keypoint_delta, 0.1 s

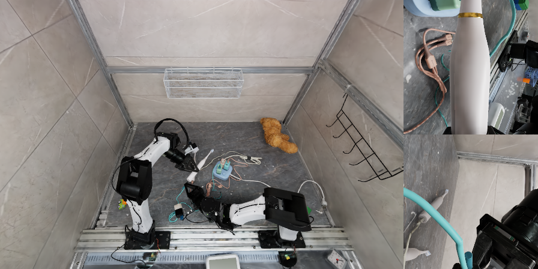R -64 741 315, -65 14 74, -13 -99 8, 9. L -29 736 396, 76 57 -30, 48 -81 -32, 24. Camera 886, 0 76 65, 100 -1 0

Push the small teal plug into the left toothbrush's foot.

R500497499499488501502506500 L499501499489519508511480492
